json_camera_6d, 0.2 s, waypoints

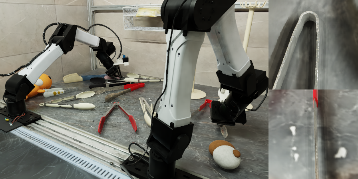R 300 115 721, 3 53 85, 98 13 -12, 4. L -84 -64 1217, 58 77 27, -9 39 -92, 27. Camera 372, 0 -94 -34
{"right": {"position": [0.300, 0.115, 0.721], "rotation": [0.172, -0.840, 0.515, 0.985, 0.130, -0.115], "gripper": 0.004}, "left": {"position": [-0.084, -0.064, 1.217], "rotation": [0.807, -0.511, -0.296, -0.091, 0.388, -0.917], "gripper": 0.027}}

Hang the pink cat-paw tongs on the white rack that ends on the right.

{"right": {"position": [0.308, 0.109, 0.723], "rotation": [0.115, -0.862, 0.494, 0.991, 0.063, -0.121], "gripper": 0.000}, "left": {"position": [-0.084, -0.060, 1.218], "rotation": [0.813, -0.503, -0.292, -0.088, 0.390, -0.916], "gripper": 0.026}}
